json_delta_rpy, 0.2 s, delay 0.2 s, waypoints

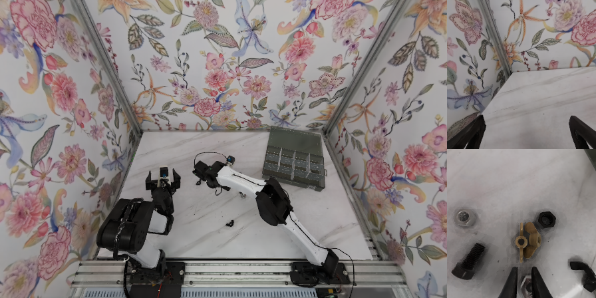R 393 39 41, 53 -33 -78, -51 -86 2, 16. L 362 329 143, 96 29 -5, 27 -94 -23, 95. Camera -126 57 890, 64 0 -77, 0 -100 0

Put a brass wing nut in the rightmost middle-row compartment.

{"right": {"position": {"x": 14.0, "y": -3.4, "z": -17.4}, "rotation": {"roll": -0.3, "pitch": -1.1, "yaw": 0.2}, "grip": 0.16}, "left": {"position": {"x": 0.1, "y": 0.0, "z": 0.1}}}
